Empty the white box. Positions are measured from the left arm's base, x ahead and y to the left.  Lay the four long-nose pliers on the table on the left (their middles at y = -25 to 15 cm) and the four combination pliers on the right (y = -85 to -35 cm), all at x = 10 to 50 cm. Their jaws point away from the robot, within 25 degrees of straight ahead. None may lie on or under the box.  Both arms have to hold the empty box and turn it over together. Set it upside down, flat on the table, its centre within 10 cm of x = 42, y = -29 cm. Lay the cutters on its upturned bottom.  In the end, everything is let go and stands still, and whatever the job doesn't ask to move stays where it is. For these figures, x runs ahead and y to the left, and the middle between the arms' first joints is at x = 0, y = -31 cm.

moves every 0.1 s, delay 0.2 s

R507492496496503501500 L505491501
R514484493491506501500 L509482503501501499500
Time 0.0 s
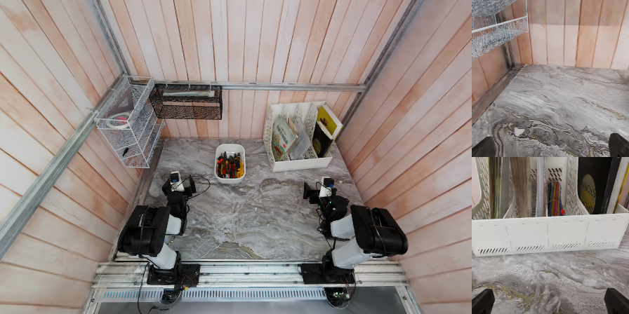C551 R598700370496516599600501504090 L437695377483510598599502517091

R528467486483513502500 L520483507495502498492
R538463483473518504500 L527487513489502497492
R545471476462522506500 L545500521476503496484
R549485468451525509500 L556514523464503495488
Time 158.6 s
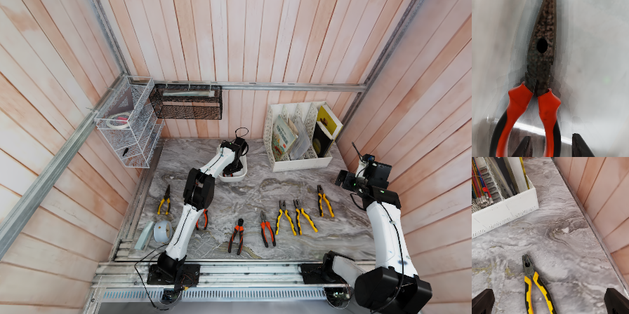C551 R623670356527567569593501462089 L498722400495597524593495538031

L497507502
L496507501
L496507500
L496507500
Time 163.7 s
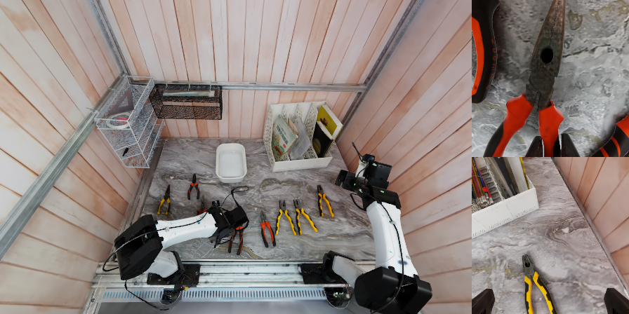C551 R623670356527567569593501462089 L487720320496595530598497522013

L501504506506499498490
L500502506505500498490
L499500505505500499490
L498499504505500499490
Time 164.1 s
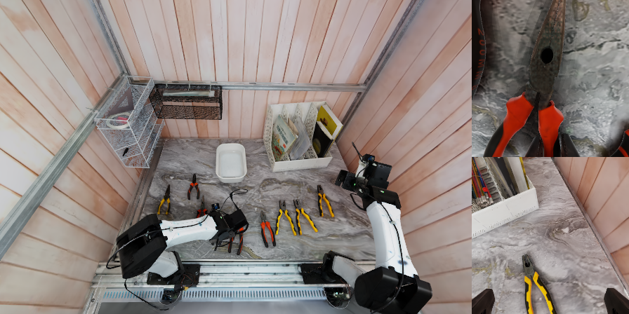C551 R623670356527567569593501462089 L488723320497595531597495523013

L497498504504500500490
L497498504504500500490
L497498504504500500490
L497498503504500500490
L498497503504500500490
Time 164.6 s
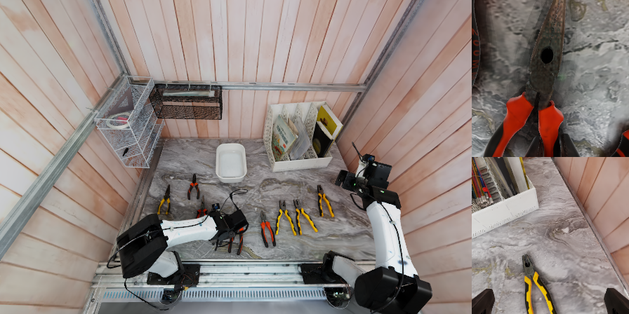C551 R623670356527567569593501462089 L488724320498595532597495523013

L499495503503500500490
L500496503
L500498502
hold
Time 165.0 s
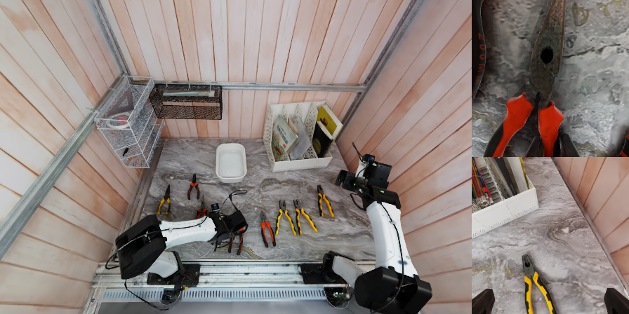C551 R623670356527567569593501462089 L487724321497594534597494523013

hold
hold
L501499500500500499514
L501499500500500499513
L501499500500500500511
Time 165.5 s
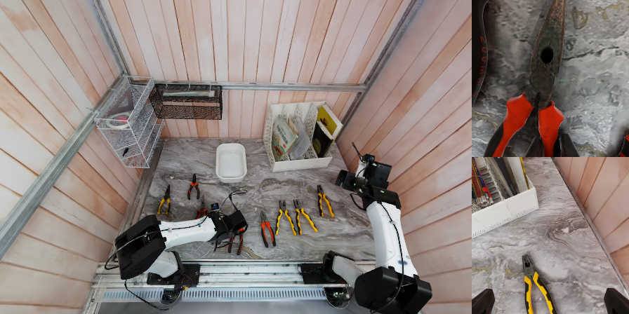C551 R623670356527567569593501462089 L487724321497594535597495523014

hold
L502487496499500499500
L503474493500500498500
L500464507499502498500
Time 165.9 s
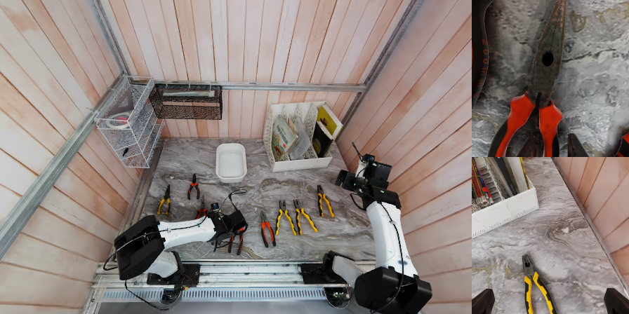C551 R623670356527567569593501462089 L487723321497593535597494523024

L495462522498502500500
L487470546495504502505
L485477560493508502505
L486483569492512502505
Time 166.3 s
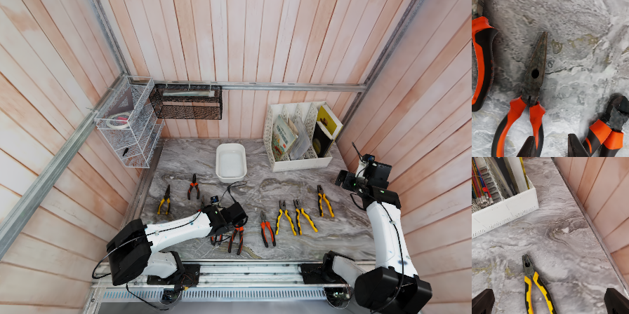C551 R623670356527567569593501462089 L488709330501592539596488525025

L491485571492516500500
L495485573492518498500
L496485574493518497500
L496490574493517496506
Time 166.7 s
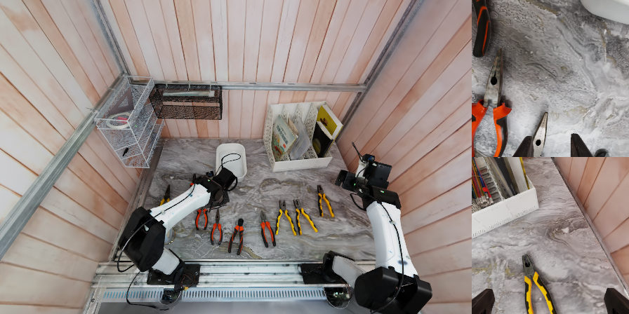C551 R623670356527567569593501462089 L482702356500594535597491523029

L496495573493517496506
L496502568492516496505
L497507562492515496500
L498510549492513496500
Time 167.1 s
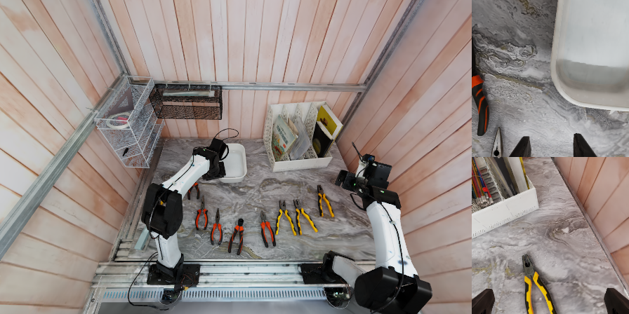C551 R623670356527567569593501462089 L479697385506594533598489514033

L499511538492511496500
L500512527492509496500
L500512522493507497500
L501513514493506497500
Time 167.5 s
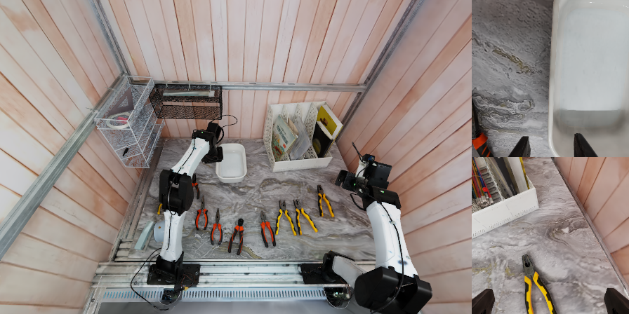C551 R623670356527567569593501462089 L478698404509595531599488506034

L501514508493505497500
L501513501493504497500
L502513498493503497500
L502512496494503497500
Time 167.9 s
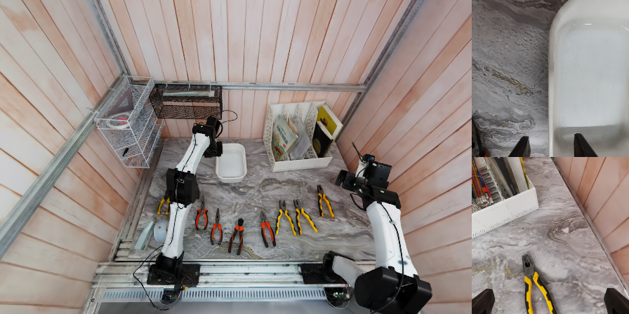C551 R623670356527567569593501462089 L477698410510595529599488503034

L503512497495502497500
L503512497495502497500
L503511498496502496500
L503511499497502496500
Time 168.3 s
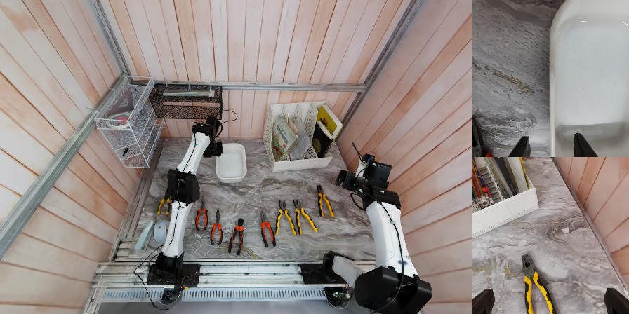C551 R623670356527567569593501462089 L477698409510596527599489503034

L503511499497502496500
L502510500497501497500
L502505502
L502504502
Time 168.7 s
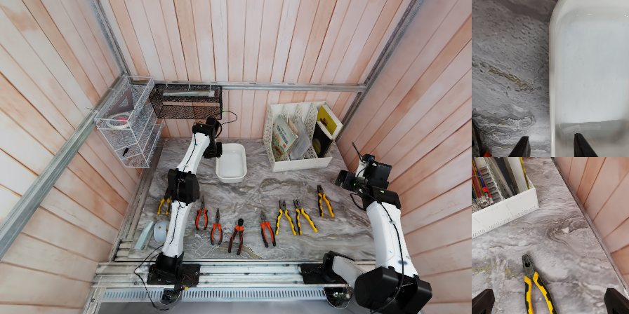C551 R623670356527567569593501462089 L477700408512596524599487502034

hold
L500498500
L500498500
L500498500
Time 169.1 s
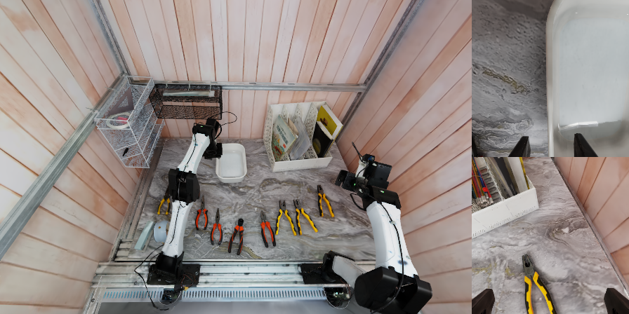C551 R623670356527567569593501462089 L478702409514596523599485502034

L500498500
L500498500
hold
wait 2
L500502500
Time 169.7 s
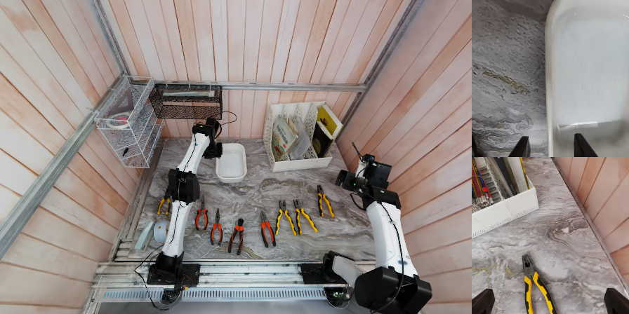C551 R623670356527567569593501462089 L478701409514596523599485502034

L500505500
L500510501500500501505
L501514502500500500505
L502514504
L503514507503500500500
L503513509504500500500
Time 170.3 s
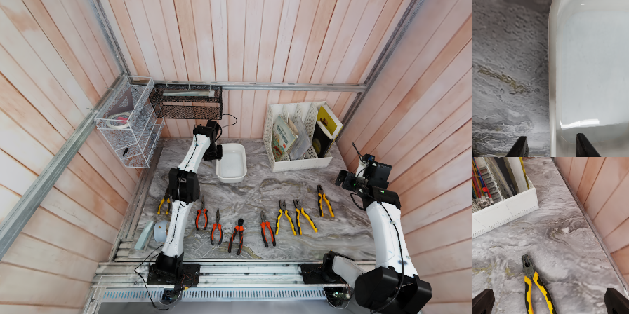C551 R623670356527567569593501462089 L478707408513597520599486502037

L504511511506500499500
L505510510505500499500
L505509508504500499500
L505502510505500499500
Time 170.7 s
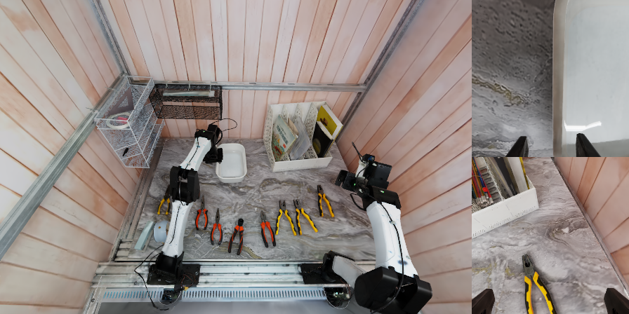C551 R623670356527567569593501462089 L478715409513597519599487502037

L505504507504500500500
L504505504
L503505501
L502503501
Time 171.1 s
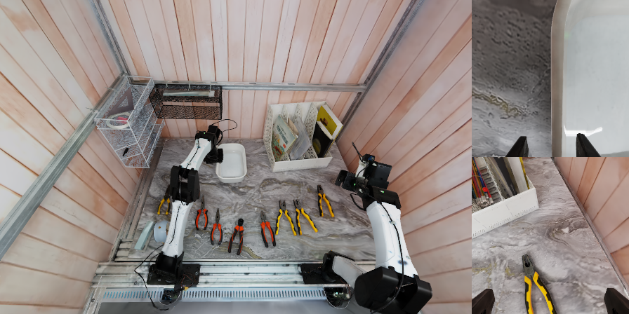C551 R623670356527567569593501462089 L478715411514596523599486502037

L502503500
L502502500
L502503500
L502502499
